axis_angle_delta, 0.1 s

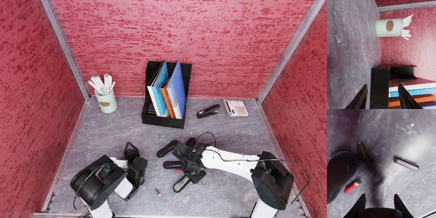R 203 -62 50, 4 -1 -100, -77 -64 -2, 44. L 325 234 98, 93 32 -18, 19 0 98, 50. Camera -111 81 910, 65 -1 -76, -1 -100 1

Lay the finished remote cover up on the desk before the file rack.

right position: -1.1 0.4 -2.7; rotation: -0.11 0.95 0.28 1.6; gripper: 0.0
left position: 0.4 -0.7 1.5; rotation: -0.58 -0.78 -0.23 4.8; gripper: 5.0
